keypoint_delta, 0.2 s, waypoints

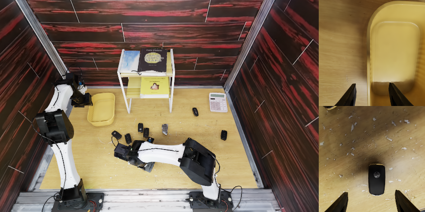R -72 832 288, 7 97 25, 91 4 -42, 73. L -439 785 622, 6 96 26, 99 -10 13, 46. Camera 891, 1 79 62, 100 -1 0

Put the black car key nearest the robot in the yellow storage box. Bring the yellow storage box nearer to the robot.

R500499497511503494502497494 L500502502496501500504500501
